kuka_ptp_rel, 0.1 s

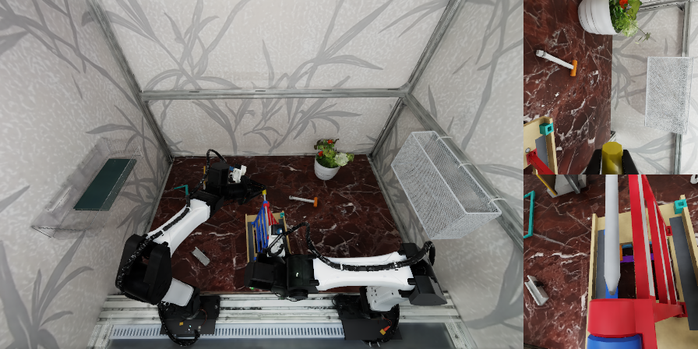R joints 86 90 72 -48 41 79, 133 41 187, 68 26 -68, 9 -96 -28, 7. L joints -20 86 60 -4 44 -62, 349 53 238, 34 -87 -36, 2 -37 93, 13. Camera -119 46 888, 64 1 -77, 0 -100 -1

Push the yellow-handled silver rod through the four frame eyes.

R: GRIP(0.0)
L: PTP_REL {A1 -0.21, A2 -0.45, A3 -0.44, A4 0.08, A5 -0.14, A6 -0.13}
L: GRIP(0.0)
